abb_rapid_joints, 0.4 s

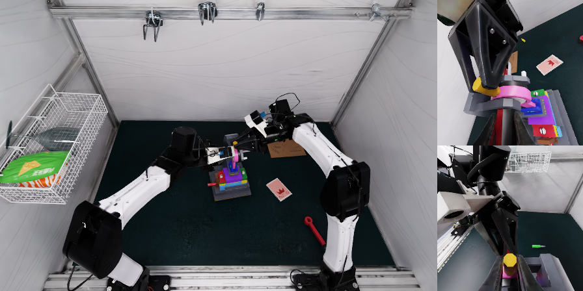R joints 17 118 110 -54 -77 -61, 383 -18 281, -18 96 -19, 98 18 -2, 16. L joints -27 87 65 -5 31 55, 368 24 246, 45 -80 -39, -79 -15 -59, 22. Camera -121 56 877, 64 -1 -77, -1 -100 1
T_ROB_R: MoveAbsJ [16.6,118.3,110.4,-54.3,-77.2,-60.7], vmax, fine, tool0;
T_ROB_R: g_MoveTo 15.7;
T_ROB_L: MoveAbsJ [-27.2,87.3,65.4,-4.7,31.0,54.9], vmax, fine, tool0;
T_ROB_L: g_MoveTo 22.0;

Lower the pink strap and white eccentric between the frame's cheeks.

T_ROB_R: g_MoveTo 15.1;
T_ROB_L: MoveAbsJ [-27.3,87.4,65.7,-4.9,30.8,54.7], vmax, fine, tool0;
T_ROB_L: g_MoveTo 35.5;
